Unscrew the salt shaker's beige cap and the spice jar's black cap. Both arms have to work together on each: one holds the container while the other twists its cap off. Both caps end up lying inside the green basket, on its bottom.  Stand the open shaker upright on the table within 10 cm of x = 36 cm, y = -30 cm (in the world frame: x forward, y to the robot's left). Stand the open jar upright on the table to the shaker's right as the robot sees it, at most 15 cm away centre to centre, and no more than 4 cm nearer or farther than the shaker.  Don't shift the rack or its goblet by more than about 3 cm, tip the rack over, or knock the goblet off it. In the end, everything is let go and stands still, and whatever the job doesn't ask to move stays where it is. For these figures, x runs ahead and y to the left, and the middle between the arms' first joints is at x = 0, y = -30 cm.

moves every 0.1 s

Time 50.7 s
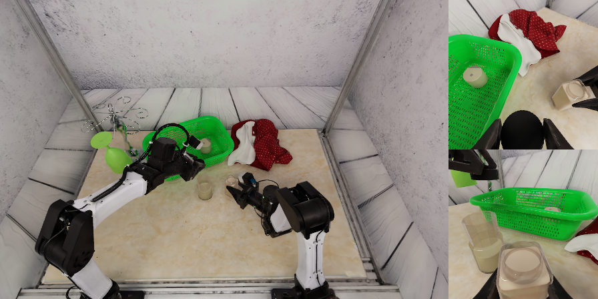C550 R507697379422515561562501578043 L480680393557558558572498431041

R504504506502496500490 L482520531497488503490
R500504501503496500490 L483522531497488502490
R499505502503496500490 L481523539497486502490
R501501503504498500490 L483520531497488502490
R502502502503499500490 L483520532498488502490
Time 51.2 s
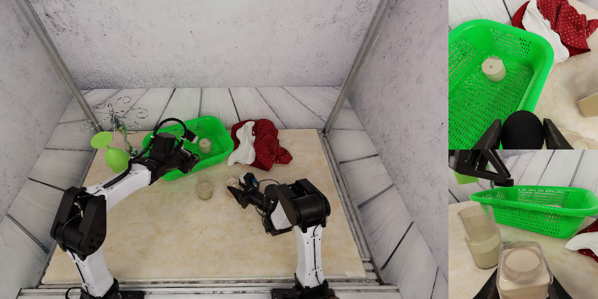C550 R507700380420514559559500581043 L473687405548562562580498440041

R502503501 L483519533498487502490
R502505501 L481522539498486502490
R502505502 L483522531497487502490
R502505502500500499521 L481524530497487502490
R502505502499500499521 L481524531497486502490
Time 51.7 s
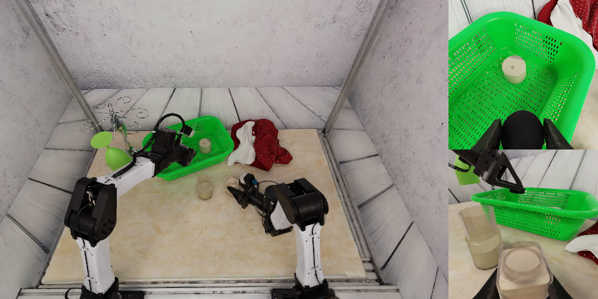C550 R507700380420513558559498581052 L467692417539564567587498451041

R502505501499500499519 L479526536496485502490
R502505501 L481525528496487502490
R502505501 L481529526495487502490
R502505501 L481533526495486502490
R501503501 L480535532495485502490
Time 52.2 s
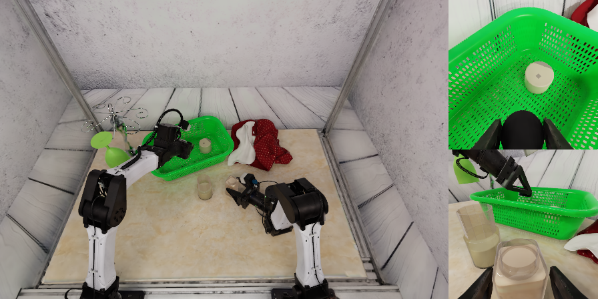C550 R508701380420513559559498581062 L462699430529565570593498463041

R500503500 L482533523495488502490
R507500494498500499500 L483539519495489503490
R514497488497500498500 L486543517495490502490
R515496487497500497500 L490538515496492502490
R520486481498500497500 L492536510497493502490
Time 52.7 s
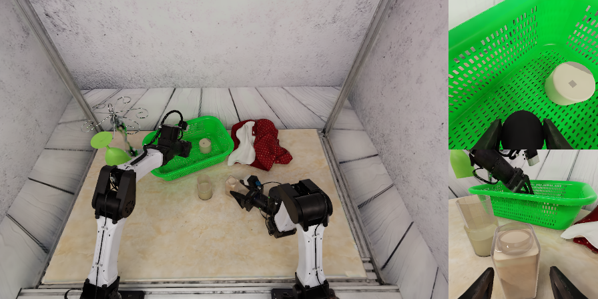C550 R512702378421518559560500580062 L457710438522569569596498472041

R523479477499499496500 L493530506498494501490
R523482476498499496500 L495521507500495501490
R521476478496498494500 L496517507501496501490
R517473479493497492500 L496515507501496501490
R515473478491497491500 L496514506501497500490
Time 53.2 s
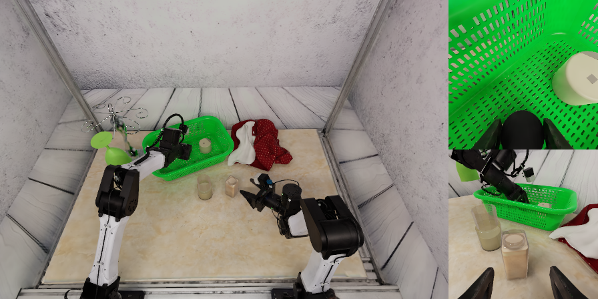C550 R521690373423522560560496580062 L457716438520570569596498473041

R509488481491498493500 L496512505501497500517
R502508486489498495500 L496511504501497500517
R499518491489498497500 L497511504500497501516
R499511494493499499500 L497511503500497501500
R499503497 L497512502500497501500
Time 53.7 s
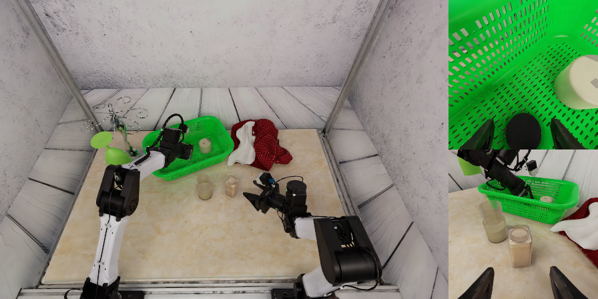C550 R523689369423531557559499581062 L456716439520569570597499474057

R499499498 L497511501
R499498499 L498508500
R499496499 L499505499
R499496500 L500492497
R499496500 L500481495
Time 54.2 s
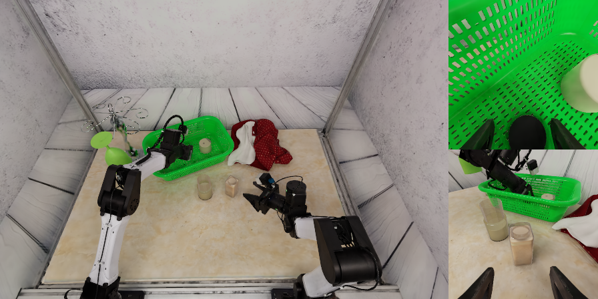C550 R523690369423532556559501581062 L455718440517569570597499477057

R499495500 L503468488499502500500
R499496500 L506455481499504500500
R499496500 L507447480500504499500
R500497501 L509439476502506499500
R500498501 L514441472502507499500
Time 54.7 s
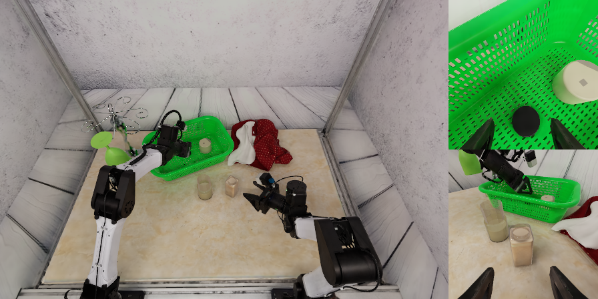C550 R523689369423531556559500581062 L455707436518569570597499476057

L516451467500509500500
L515464472499508500500
L512470474498508501500
L509474476498507501500
L508474475498507501500
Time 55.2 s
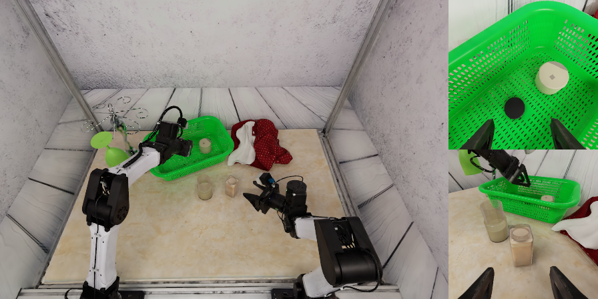C550 R523689369423531556559500581062 L458698430521569569596499472057

L509472477499507500500
L509471479500507500500
L509473481500507500500
L508477482500507500500
L508478482500506500500
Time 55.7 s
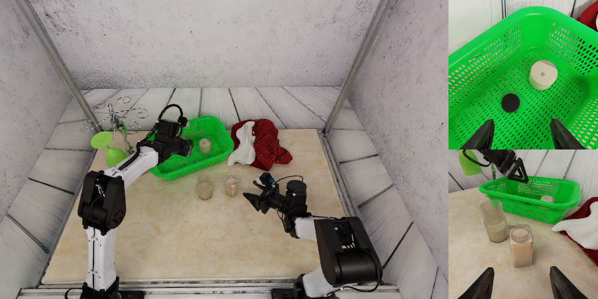C550 R523689369423531556559500581062 L460694427523570568595499469057

L507478482500506500500
L507477482500506500500
L507478484500506500500
L506480486501505500500
L505483487500505500500
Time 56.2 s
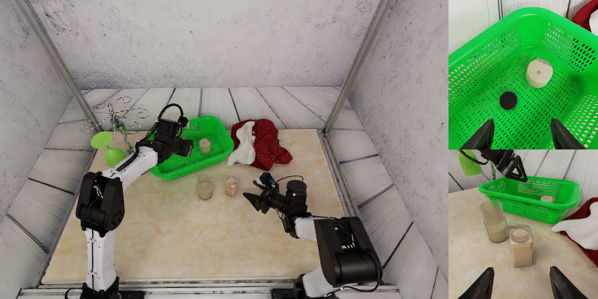C550 R523689369423531556559500581062 L461692425524570567595499468057

L505483488500504500500
L505482489501504500500
L505482489501504500500
L504483491501504500500
L503489494501503500500
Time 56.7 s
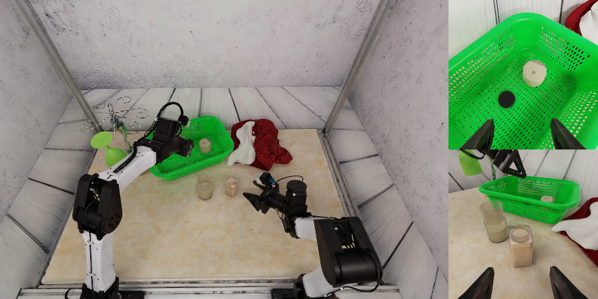C550 R523689369423531556559500581062 L462688423526569567594499465057

L501498497
L500505499
L499507499
L500505500
L500504501
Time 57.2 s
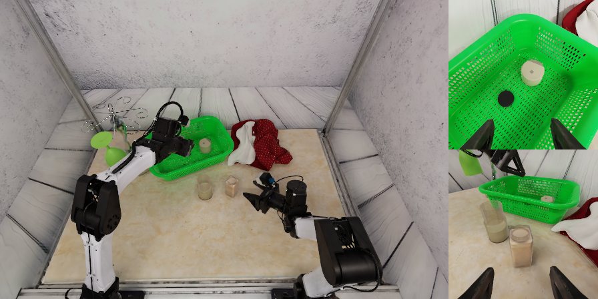C550 R523689369423531556559500581062 L462687422527569567593499464057

L500502501
L500502501
L500502501
L500502501
L500502501
L500502501
L500502501
L500502501
L500502501
L500502501
L500502501
L500502501
L500502501
L500502501
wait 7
